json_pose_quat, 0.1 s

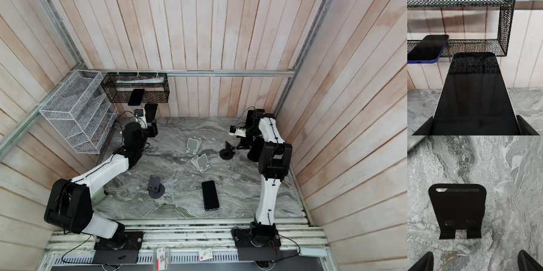R 463 -273 111, 14 49 -86, 99 -15 7, 78. L 475 205 280, 99 -1 -16, -1 -100 -1, 71. Camera -128 -63 888, 64 -1 -77, -2 -100 0
{"right": {"position": [0.463, -0.273, 0.111], "rotation": [0.146, -0.726, -0.634, -0.223], "gripper": 0.078}, "left": {"position": [0.475, 0.205, 0.280], "rotation": [0.000, 0.761, -0.009, 0.649], "gripper": 0.071}}

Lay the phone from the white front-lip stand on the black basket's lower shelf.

{"right": {"position": [0.448, -0.271, 0.099], "rotation": [0.178, -0.735, -0.625, -0.194], "gripper": 0.077}, "left": {"gripper": 0.030}}
